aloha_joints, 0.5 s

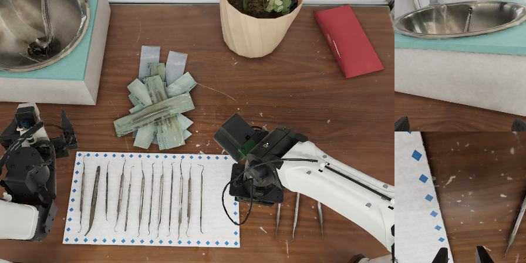R joints 42 91 59 -55 -1 52, 193 -128 57, -2 -1 -100, -16 -99 1, 27. L joints -5 92 10 70 -18 2, 354 327 96, 95 22 -21, 20 -97 -10, 92. Camera -2 -1 850, 40 -1 -92, -1 -100 1
[-0.094, 1.607, 0.169, 1.229, -0.309, 0.029, 1.00, 0.740, 1.588, 1.022, -0.965, -0.018, 0.904, 0.30]

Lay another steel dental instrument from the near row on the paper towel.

[-0.094, 1.607, 0.169, 1.229, -0.309, 0.029, 1.00, 0.536, 1.431, 0.864, -0.949, -0.020, 0.732, 0.37]
